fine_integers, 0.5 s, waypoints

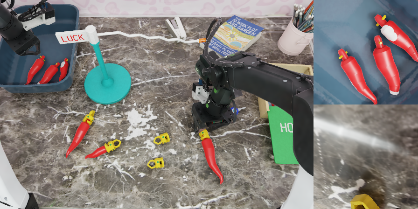R 273 -136 28, -24 15 -96, 24 -95 -21, 42. L 478 375 149, 25 -3 -97, -73 -67 -17, 48. Camera -2 3 716, 46 1 -89, 1 -100 0
27259,-13563,2807,-29140,-3919,3207,4219,47773,37522,14922,-27737,12468,-3742,4789

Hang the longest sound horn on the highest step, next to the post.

26517,-13431,1699,-29086,-4023,3660,4210,47779,37523,14924,-27741,12469,-3735,4842
